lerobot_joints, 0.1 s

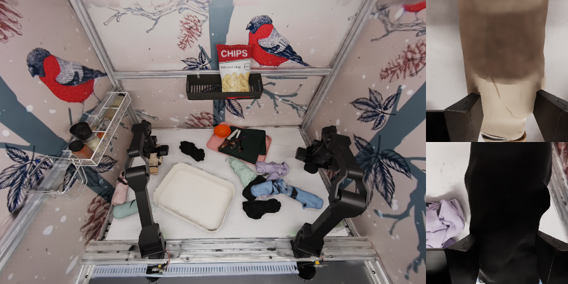R joints -20 101 85 -62 -1 4, 348 -430 129, 20 -5 -98, -40 -91 -3, 38. L joints 12 136 121 -74 0 11, 453 405 54, 1 1 -100, 3 -100 0, 38. Camera -131 62 875, 65 0 -76, -1 -100 -1
{"right_j1.pos": -20.4, "right_j2.pos": 100.7, "right_j3.pos": 84.9, "right_j4.pos": -62.2, "right_j5.pos": -1.1, "right_j6.pos": 3.7, "right_grip.pos": 44, "left_j1.pos": 12.4, "left_j2.pos": 136.2, "left_j3.pos": 121.0, "left_j4.pos": -74.1, "left_j5.pos": 0.1, "left_j6.pos": 10.6, "left_grip.pos": 44}

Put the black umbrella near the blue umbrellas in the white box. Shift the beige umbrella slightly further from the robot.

{"right_j1.pos": -10.4, "right_j2.pos": 92.9, "right_j3.pos": 76.8, "right_j4.pos": -61.2, "right_j5.pos": -2.0, "right_j6.pos": 14.2, "right_grip.pos": 12, "left_j1.pos": 12.5, "left_j2.pos": 137.3, "left_j3.pos": 118.8, "left_j4.pos": -71.0, "left_j5.pos": 0.0, "left_j6.pos": 13.7, "left_grip.pos": 12}
